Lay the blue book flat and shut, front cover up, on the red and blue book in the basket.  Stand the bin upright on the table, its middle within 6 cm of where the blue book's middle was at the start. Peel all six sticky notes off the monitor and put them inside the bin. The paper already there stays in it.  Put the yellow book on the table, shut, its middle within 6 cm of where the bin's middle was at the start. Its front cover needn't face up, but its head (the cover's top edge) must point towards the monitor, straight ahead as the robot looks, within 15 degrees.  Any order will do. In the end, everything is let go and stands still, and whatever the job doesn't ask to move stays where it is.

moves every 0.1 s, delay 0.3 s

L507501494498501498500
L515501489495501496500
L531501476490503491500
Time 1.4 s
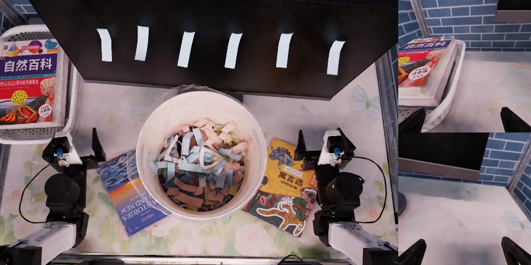C576 R577703307501521598600490501090 L418704306487521597599504512089

L541501466486503486500
L548509454479502482500
L549524446471501481500
L541533443464500480500
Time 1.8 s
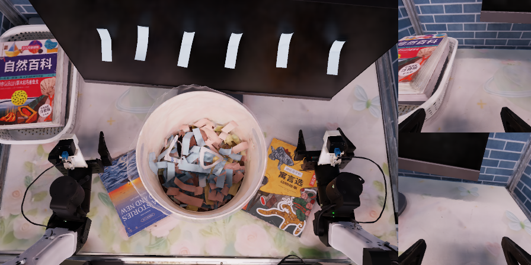C576 R577703307501521598600490501090 L426701303494525597600499507089

L531532442462499480500
L517529442461499479500
L511527442462500478500
L507525443463503476500
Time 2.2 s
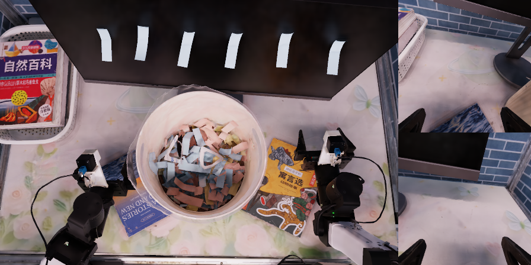C576 R577703307501521598600490501090 L446701288512543590598479497089

L507522443464506475500
L503518445464507473500
L505514446465509472500
L507509447468511471500
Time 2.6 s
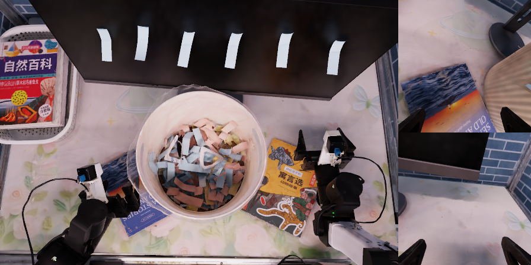C576 R577703307501521598600490501090 L449708273525566571591459506089

L511507445470515470500
L514502450475516472500
L515498456480516474500
L516492465487515478500
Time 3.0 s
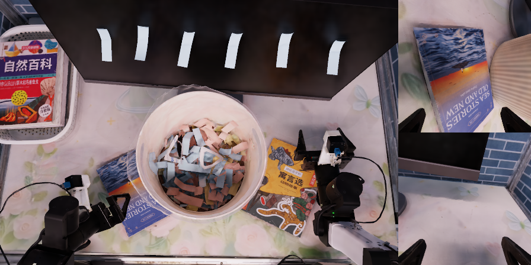C576 R577703307501521598600490501090 L444714260541578547579443525089

L514489474493513482500
L512487484499510487500
L509487492502508492500
L507487497503505494500
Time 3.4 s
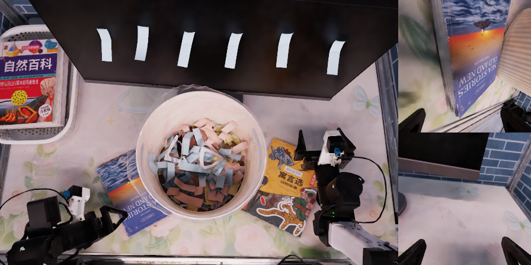C576 R577703307501521598600490501090 L444718248561576522568436536089

L506488499503503496500
L505489500502502496500
L504490500501501496500
L504492499501501497500
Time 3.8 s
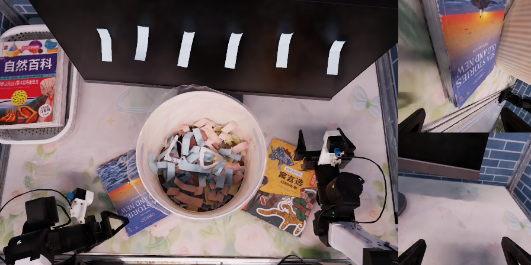C576 R577703307501521598600490501090 L446717245566573517566432533089

L503495499
L501497499
hold
hold
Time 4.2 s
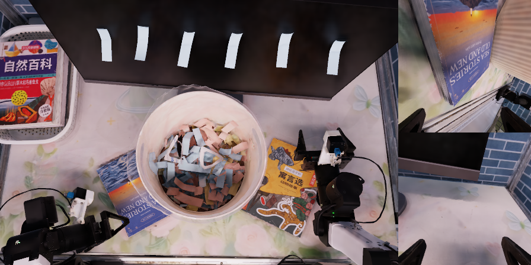C576 R577703307501521598600490501090 L447715245568571517565430531089

hold
hold
hold
L505507502500498500500
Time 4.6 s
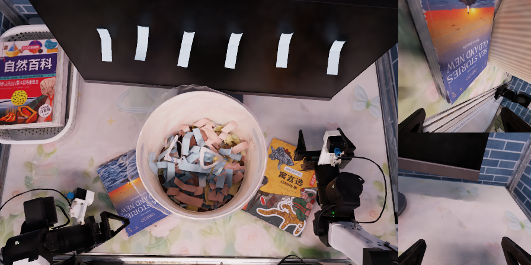C576 R577703307501521598600490501090 L447714245569570517564430531089

L511513504
L516515506500497500500
L517515508499496500500
L514509512498494500500
L511507514498493501500
L507504513498493502500
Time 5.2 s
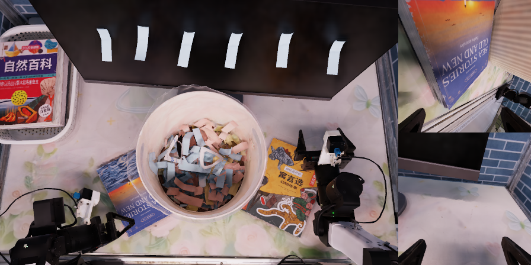C576 R577703307501521598600490501090 L451716245570570516564429529089

L505502511499494502500
L503500510499495502500
L504498510500496502500
L506495511502497502500
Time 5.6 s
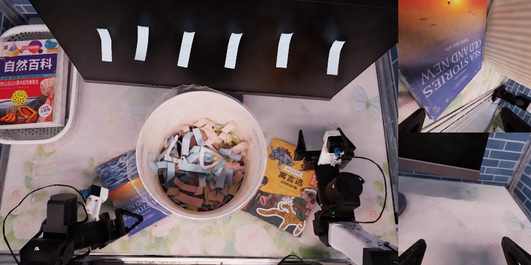C576 R577703307501521598600490501090 L455716247570569517563428531089

L507492512503498502500
L507490514504498501500
L507488515504497501500
L507486516505497501500
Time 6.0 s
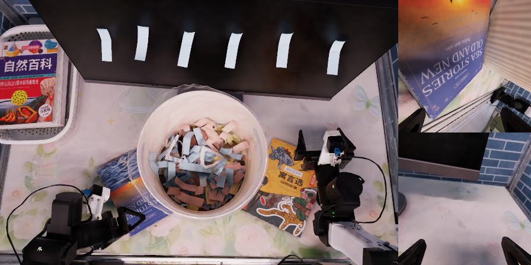C576 R577703307501521598600490501090 L457716247569571516563431535089

L506487514504497501500
L504486513504497502493
L503486512503497502493
L502485515505495503484
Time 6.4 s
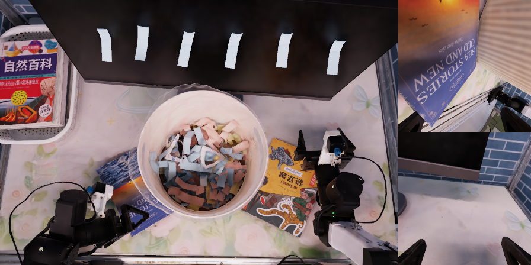C576 R577703307501521598600490501090 L459712249570570516563430534089

L500487518506493505487
L498491524509489507476
L496494532511485508482
L495495540514483508475
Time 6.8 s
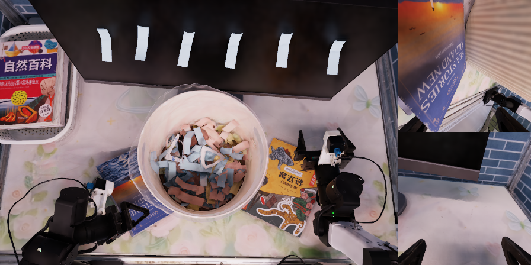C576 R577703307501521598600490501090 L461708251570569518562429533075

L493495546516482508483
L493496545516483507481
L493497542515485506489
L493500530511489504480
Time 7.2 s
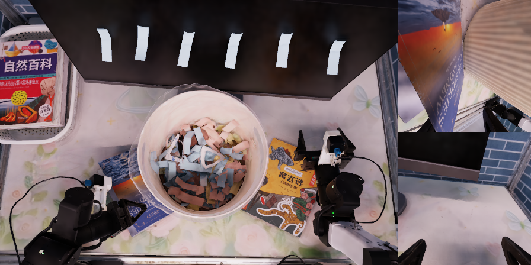C576 R577703307501521598600490501090 L461707256563572528564431534043

L492503519509492502485
L491506511506494501478
L490508506505496501486
L492505507505496501500
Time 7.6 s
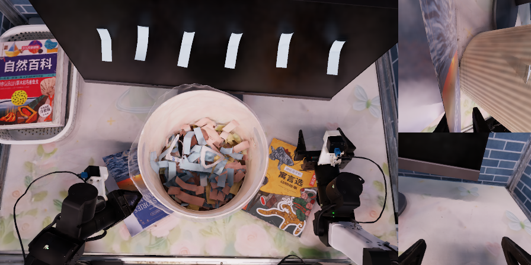C576 R577703307501521598600490501090 L460707265556572541564431534018

L497499509507498501500
L498499509507499501500
L498499509507499501500
L498499509507499501499
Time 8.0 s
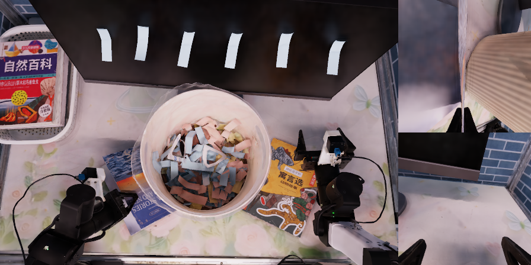C576 R577703307501521598600490501090 L458709264555573541563432537002

L498499509507499501499
L498498509506498501499
L498498508505498501499
L498498508504498502499
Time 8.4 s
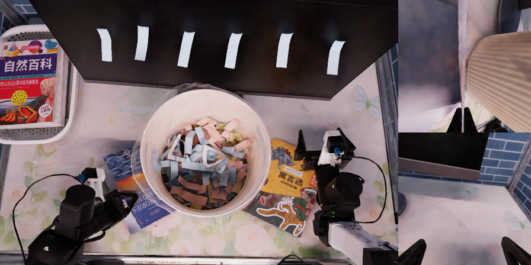C576 R577703307501521598600490501090 L458709264555572542563431536002

L498498506503498502499
L498498505503499502499
L498498506503498502499
L497498505502498502499
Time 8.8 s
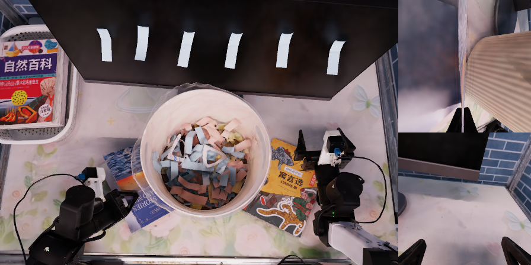C576 R577703307501521598600490501090 L458709265556571544562430534002

L498499504
L499500502
hold
hold
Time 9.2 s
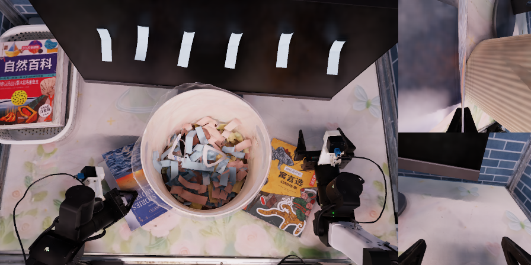C576 R577703307501521598600490501090 L458709266554570546563430534002

hold
L498497499
L497494498500499500499
L493488495500498499499
L489483492
L485474488499497498499
L484468483498497497499
L484464478497498496499
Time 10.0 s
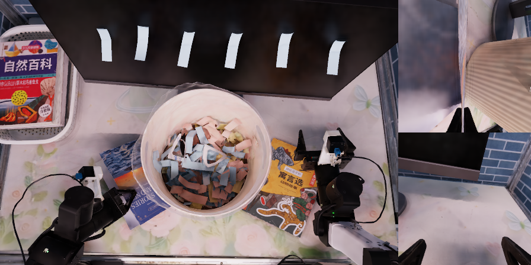C576 R577703307501521598600490501090 L456708267552570549563430534002

L484463474496499495499
L484464471495500495499
L487465468495501494499
L490464468495502493499
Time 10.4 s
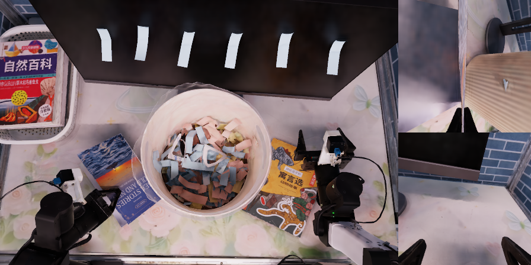C576 R577703307501521598600490501090 L448697267545568557560429537002

L492463468496503492499
L494459473498502491499
L497456478500502489499
L501450487503502487499
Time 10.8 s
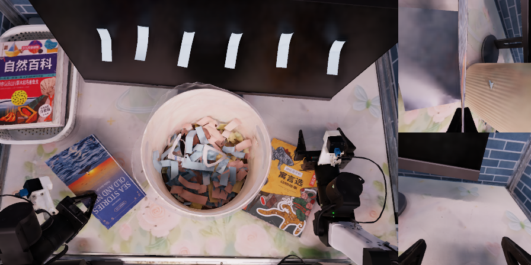C576 R577703307501521598600490501090 L437685263538568563556429543002

L503445495507501485499
L507439507511499483499
L508433515515496481499
L508431522517494481499
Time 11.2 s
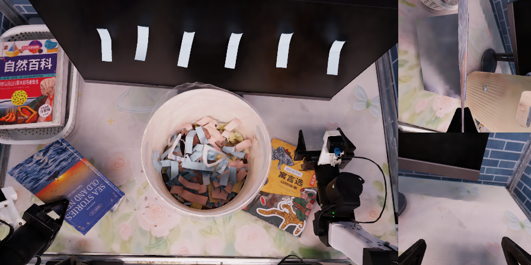C576 R577703307501521598600490501090 L426673260529570566551431552002

L505432526517491480499
L500436529517489483499
L500440528516490484499
L503449522514493485499
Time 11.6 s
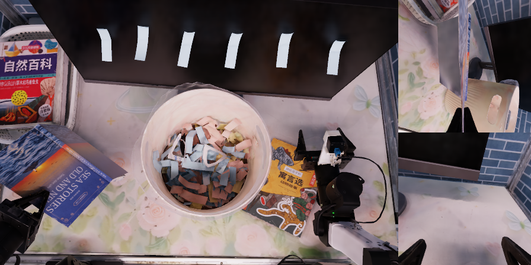C576 R577703307501521598600490501090 L422658265526562573540424550002

L504456517512495487499
L507465511510498490499
L510471507509501492499
L512476503508503493499
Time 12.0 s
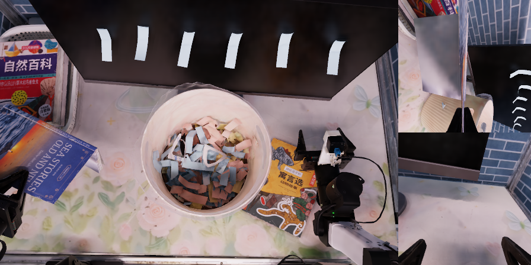C576 R577703307501521598600490501090 L418645273520553583526416547002

L512480501507504494499
L514480499507505495499
L515480499508506495499
L516480499508507495499
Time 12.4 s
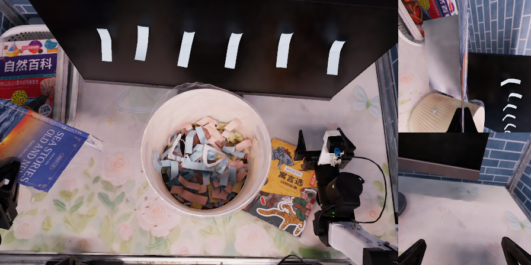C576 R577703307501521598600490501090 L417642276517551584520414548002

L516480499508507495499
L516481499507508496499
L515484499506508496499
L513491499504507497499
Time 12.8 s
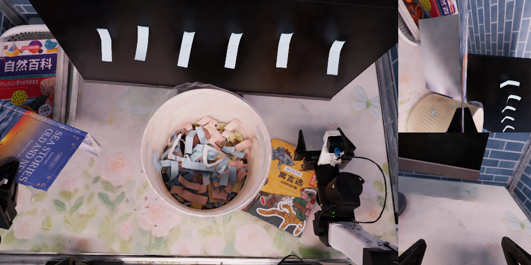C576 R577703307501521598600490501090 L416641276516550585518414548002

L510497499502505497499
L506500500501503497499
L503502500
L501503501
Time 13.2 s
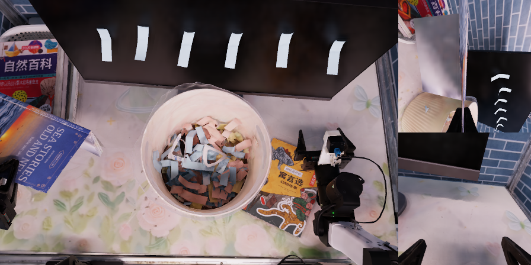C576 R577703307501521598600490501090 L419637275521545587519411542002

L499505501
L498505501
L498505501
L498504501
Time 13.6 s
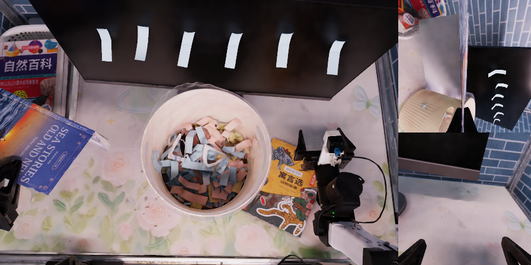C576 R577703307501521598600490501090 L421636275524543587518410539002

L499503500
L498502500
L499502500
hold
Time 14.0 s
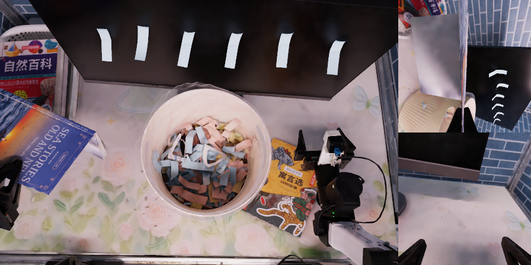C576 R577703307501521598600490501090 L421636275524543587518410540002

hold
hold
L496501502500498501499
L493502503500496501499
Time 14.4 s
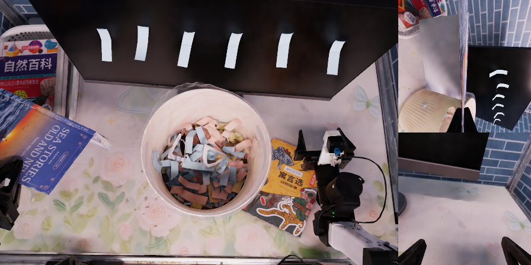C576 R577703307501521598600490501090 L421637275524544587518410540002

L486502508501492500499
L479502512502488500499
L469501518504481501499
L461500522506476501499
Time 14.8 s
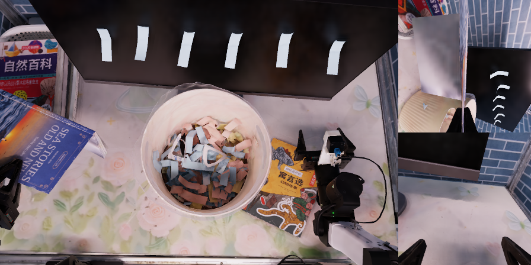C576 R577703307501521598600490501090 L420638276523544587517410541002

L454500526507472502499
L449499528509469502499
L451501529509470502499
L453503530510472502499
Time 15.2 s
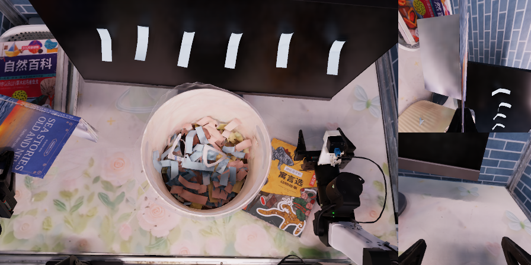C576 R577703307501521598600490501090 L412642281510545589509411544002

L460507528509477503499
L466508526509481503499
L475508526509486504499
L482507526508490504499
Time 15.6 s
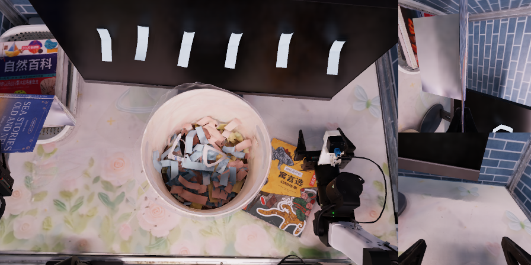C576 R577703307501521598600490501090 L401648290488543590499410543002

L485508529506493504499
L484513531504493503499
L484518534502493503499
L484521536501493503499
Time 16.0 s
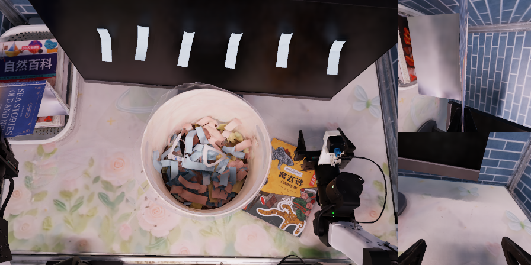C576 R577703307501521598600490501090 L397654298481538590495408538002

L485525537500494503499
L485529537500494503499
L486533534500494503499
L487535532500494503499
